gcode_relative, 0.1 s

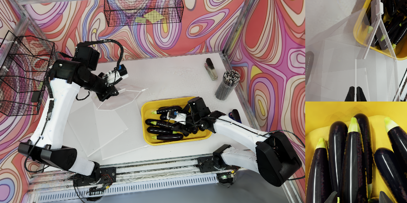R 201 -111 67, 21 66 -72, 96 -28 3, 51. L 279 145 293, 19 -43 -88, -91 -42 1, 1. Camera -114 14 865, 50 -3 -86, -10 -99 -3

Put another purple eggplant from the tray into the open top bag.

T1 G91 G1 X-0.2 Y0.9 Z-2.6 A-0.1 B0.3 C0.2 S52.2
T2 G91 G1 X0.0 Y0.0 Z0.0 A0.0 B0.0 C0.0 S0.0
